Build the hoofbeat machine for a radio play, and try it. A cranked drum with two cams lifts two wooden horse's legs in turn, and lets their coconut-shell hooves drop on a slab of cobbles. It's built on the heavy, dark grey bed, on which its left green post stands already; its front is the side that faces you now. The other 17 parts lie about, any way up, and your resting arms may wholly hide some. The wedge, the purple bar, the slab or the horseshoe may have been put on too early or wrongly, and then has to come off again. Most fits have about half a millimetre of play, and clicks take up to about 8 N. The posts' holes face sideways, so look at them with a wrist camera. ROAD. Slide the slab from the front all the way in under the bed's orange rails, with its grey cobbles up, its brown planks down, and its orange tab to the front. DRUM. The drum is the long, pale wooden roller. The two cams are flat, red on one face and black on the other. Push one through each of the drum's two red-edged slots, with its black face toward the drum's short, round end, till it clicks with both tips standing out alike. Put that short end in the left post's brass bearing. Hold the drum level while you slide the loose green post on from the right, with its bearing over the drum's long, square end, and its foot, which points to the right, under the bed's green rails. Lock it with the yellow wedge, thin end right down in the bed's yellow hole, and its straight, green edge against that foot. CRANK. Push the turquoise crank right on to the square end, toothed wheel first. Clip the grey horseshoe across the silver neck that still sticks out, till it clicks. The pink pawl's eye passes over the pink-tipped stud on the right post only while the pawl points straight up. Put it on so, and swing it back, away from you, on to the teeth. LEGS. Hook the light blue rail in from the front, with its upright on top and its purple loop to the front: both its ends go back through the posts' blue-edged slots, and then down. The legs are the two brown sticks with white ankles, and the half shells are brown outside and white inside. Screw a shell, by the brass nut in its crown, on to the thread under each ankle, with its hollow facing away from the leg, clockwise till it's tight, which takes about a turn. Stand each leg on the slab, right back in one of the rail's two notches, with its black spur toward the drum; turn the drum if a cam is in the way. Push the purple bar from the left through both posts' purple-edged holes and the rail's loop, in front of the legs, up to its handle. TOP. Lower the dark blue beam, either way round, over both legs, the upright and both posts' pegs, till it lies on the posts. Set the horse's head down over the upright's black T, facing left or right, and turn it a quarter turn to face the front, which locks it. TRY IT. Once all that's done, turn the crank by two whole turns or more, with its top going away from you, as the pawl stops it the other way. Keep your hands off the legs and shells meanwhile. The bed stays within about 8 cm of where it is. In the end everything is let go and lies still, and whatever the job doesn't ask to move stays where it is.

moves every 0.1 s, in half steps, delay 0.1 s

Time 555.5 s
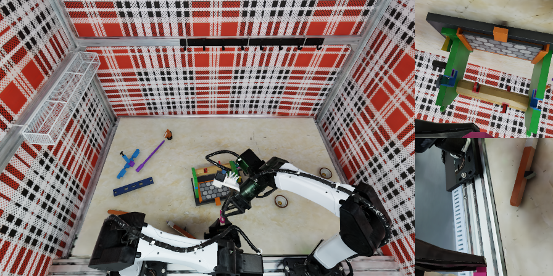C550 R508685318429557457514570570027 L509688313507554584403525493019

R492494502
R495494501
R495492501
R496492500
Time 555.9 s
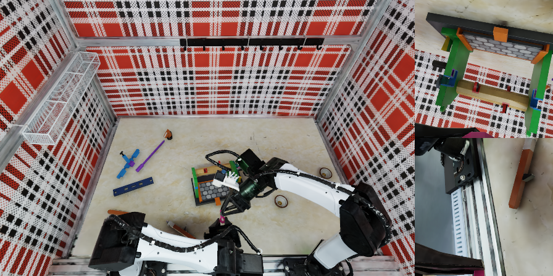C550 R508685319429556458514570570027 L509688313507554584403525493019

R496496500
hold
hold
hold
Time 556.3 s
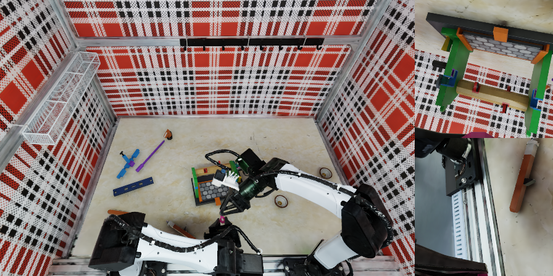C550 R507684319428556459513569571027 L509688313507554584403525493019

hold
R500502500498500499473
R501502498498500499473
R500502500498498499490
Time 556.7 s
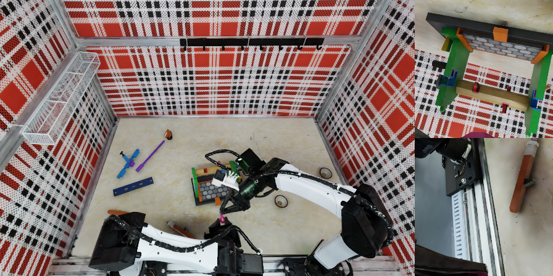C550 R507684319428556459513569571008 L509688313507554584403525493019

R502502501501500498493
R502502501501500498493
R500502500501500498493
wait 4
L500500500500500500524
L501500498500502500524
L500500500500502500520
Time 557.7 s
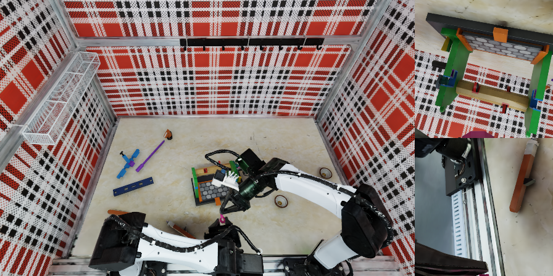C550 R507685319428557459513569571007 L509688313507554584403525493032

L500500500
R500496500
R500496500
R500496500 L488484477500498504500
